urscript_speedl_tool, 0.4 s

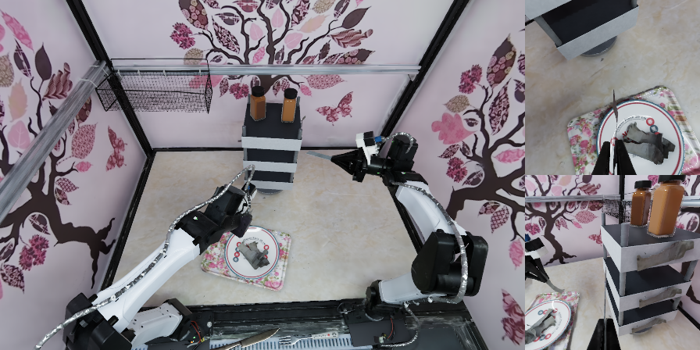R 243 547 508, -96 8 28, 28 2 96, 2. L -49 668 374, 31 76 57, 83 7 -55, 6. Camera 870, 2 78 63, 100 -2 0

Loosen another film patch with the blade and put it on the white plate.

speedl(in_tool([0.000, 0.003, -0.018, 0.00, 0.00, 0.00]), a=5) # right
rq_move(255) # right
speedl(in_tool([-0.105, 0.022, 0.026, -0.16, -0.43, 0.12]), a=5) # left
rq_move(255) # left
